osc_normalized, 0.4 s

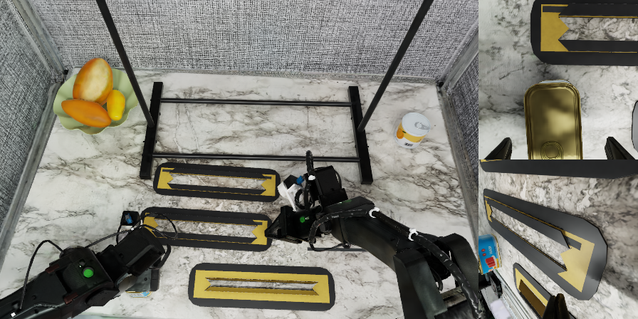R 254 -101 48, 5 70 -71, 5 -72 -70, 0. L 166 186 79, 37 0 -93, -4 -100 -1, 76. Camera -42 -30 893, 50 0 -87, 1 -100 0

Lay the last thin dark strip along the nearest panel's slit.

[-0.021, -0.265, 0.074, -0.197, -0.093, 0.388, 1.00, 0.046, -0.277, 0.032, -0.005, 0.000, -0.383, -0.65]
